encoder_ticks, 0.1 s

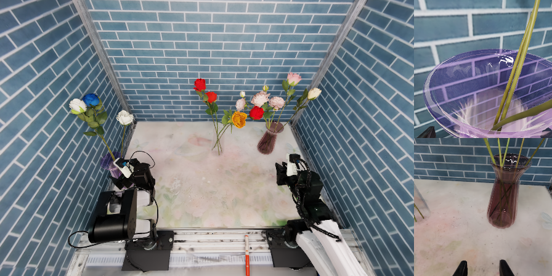R joints 6 26 20 -11 0 0, 263 -280 209, 95 10 -30, 10 -99 1, 28. L joints 5 79 12 56 -57 -9, 271 474 163, 45 89 -9, 89 -45 0, 92. Camera -145 73 876, 65 -2 -76, -1 -100 1
2119,2341,2274,1919,2043,2045,28,2109,2944,2190,2686,1395,1949,92

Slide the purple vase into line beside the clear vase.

2119,2341,2274,1919,2043,2045,28,2144,2982,2203,2742,1457,1978,92
